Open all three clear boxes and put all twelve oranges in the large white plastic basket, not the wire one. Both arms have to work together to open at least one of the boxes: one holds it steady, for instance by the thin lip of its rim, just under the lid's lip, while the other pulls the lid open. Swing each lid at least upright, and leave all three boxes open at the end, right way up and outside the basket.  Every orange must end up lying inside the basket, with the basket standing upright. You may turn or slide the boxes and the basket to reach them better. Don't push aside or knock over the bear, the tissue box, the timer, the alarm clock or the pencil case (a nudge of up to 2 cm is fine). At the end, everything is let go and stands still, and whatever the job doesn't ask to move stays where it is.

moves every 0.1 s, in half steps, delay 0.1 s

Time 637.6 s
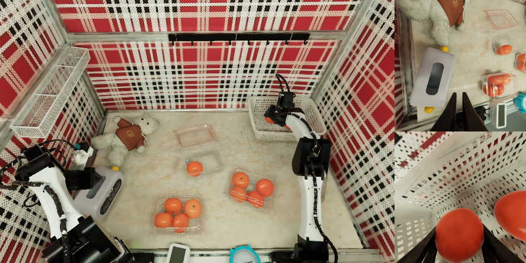C550 R599708447504575567585533458064 L414671338528585544596471494012

R525484538522504500490
R527472535522504500490
R525476531519504500490
R523482527514502500490
R522488524514502500490
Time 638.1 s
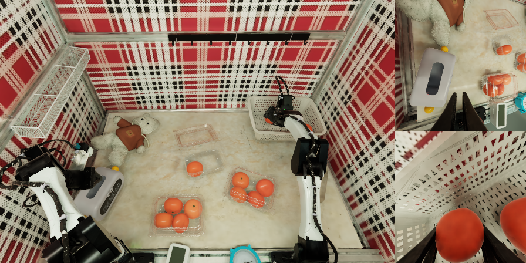C550 R599711450504572569585534459064 L414671338528585544596471494012

R522492522512502500490
R521496519512504500490
R521496516510504499490
R520496513507502500490
R519496510507502500490
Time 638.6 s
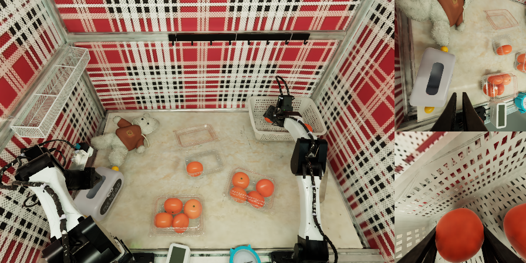C550 R600711452504570572584536460064 L414671338528585544596471494012

R519496510506502499490
R519496510506504499490
R521496509506504499490
R517496507
R516496505
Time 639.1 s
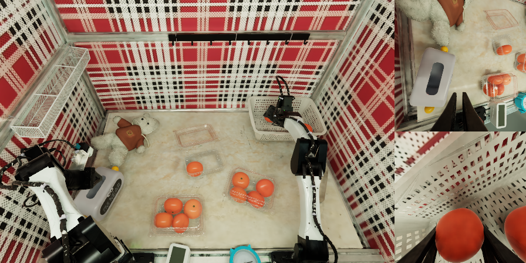C550 R600711453504568573584537461064 L414671338528585544596471494012

R511496502
R506496502
R503496499
hold
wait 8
R502498501500500500520
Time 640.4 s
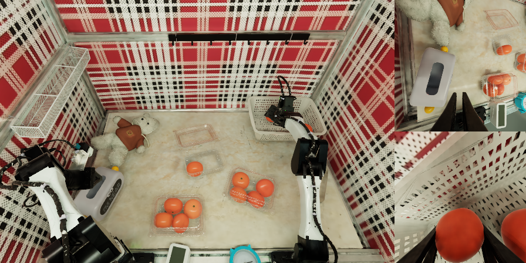C550 R602711453505568573584537460064 L414671338528585544596471494012

R500498500500500500520
R500498500500498500517
R496494502
R495494504
R492494504
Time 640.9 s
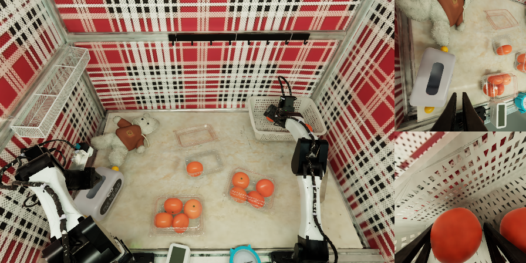C550 R603712453506569572584536459084 L414671338528585544596471494012

R493494503
R493480496
R493466488
R493438478
R492406473
R475360457501494496500
R459332446497488493500
R463362454497490493500
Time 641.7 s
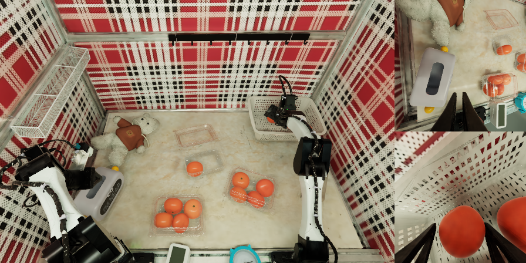C550 R602703447505572570584535459084 L414671338528585544596471494012

R451398446493486493500
R438434442488484490500
R429446429482482488500
R443450441487486491500
R443444441489484491500
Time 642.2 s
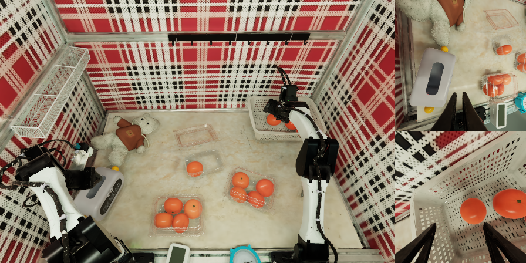C550 R592692439501576564589528465084 L414671338528585544596471494012

R444444436491484489500
R436446427487482487500
R443450441492484490500
R440448441494484491500
R441452437492484490500
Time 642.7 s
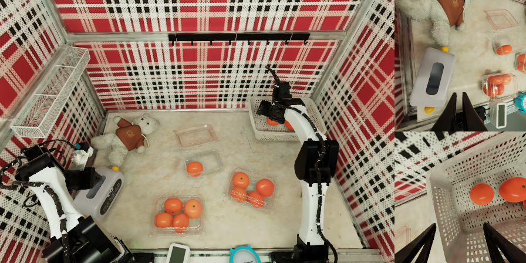C550 R582687431499580559593523471084 L414671338528585544596471494012

R436452429491482489500
R448454441494484491500
R441456440496482492500
R441460437496482492500
R432462429493480493500
